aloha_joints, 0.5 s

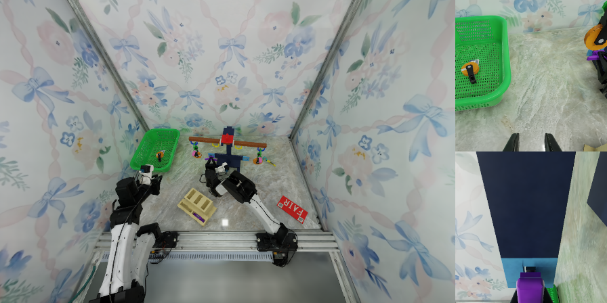R joints 50 144 78 68 46 89, 466 57 83, 100 6 1, 1 1 -100, 12. L joints 14 30 33 -29 21 10, 250 300 225, 89 -16 -42, -18 -98 0, 22. Camera -121 -56 898, 63 0 -78, 0 -100 0
[0.239, 0.526, 0.569, -0.509, 0.374, 0.182, 0.24, 0.871, 2.510, 1.354, 1.193, 0.807, 1.555, 0.13]

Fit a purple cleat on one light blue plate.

[0.239, 0.526, 0.569, -0.509, 0.374, 0.182, 0.25, 0.854, 2.517, 1.380, 1.178, 0.781, 1.561, 0.00]
